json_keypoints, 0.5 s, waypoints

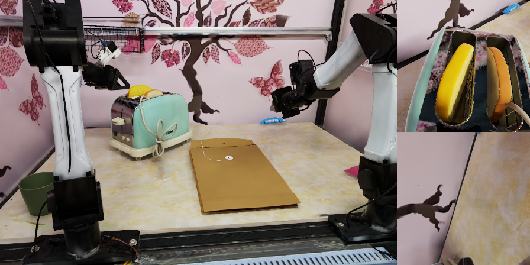R 486 -242 148, 87 19 -46, -41 -27 -87, 0. L 480 291 239, 61 -65 -46, -69 -72 10, 45. Camera -436 137 399, 93 -11 -34, -11 -99 0
{"right": {"points": [381.8, -264.6, 203.6, 489.7, -239.1, 156.9, 481.6, -244.4, 139.4]}, "left": {"points": [406.8, 368.5, 294.9, 457.1, 267.6, 242.5, 502.0, 314.3, 236.0]}}

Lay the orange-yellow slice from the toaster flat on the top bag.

{"left": {"points": [412.9, 368.1, 308.4, 463.6, 265.9, 258.8, 511.1, 311.2, 257.4]}}
